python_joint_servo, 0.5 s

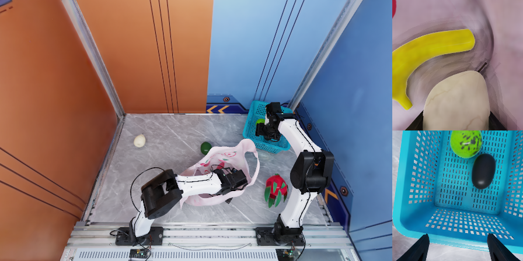R joints 2 111 98 -54 6 13, 460 -309 152, 38 -9 -92, -23 -97 0, 72. L joints -68 114 80 -43 -8 -29, 184 -72 43, 21 -15 -97, -60 -80 -1, 60. Camera -124 66 905, 63 -1 -78, 0 -100 1
right.servo_j([0.029, 1.939, 1.703, -0.950, 0.106, 0.234])
right.gripper.move(0.072)
left.servo_j([-1.187, 1.998, 1.404, -0.751, -0.137, -0.512])
left.gripper.move(0.060)

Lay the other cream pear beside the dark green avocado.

right.servo_j([0.029, 1.939, 1.703, -0.950, 0.106, 0.235])
left.servo_j([-1.109, 1.943, 1.476, -0.873, -0.122, -0.443])
left.gripper.move(0.055)
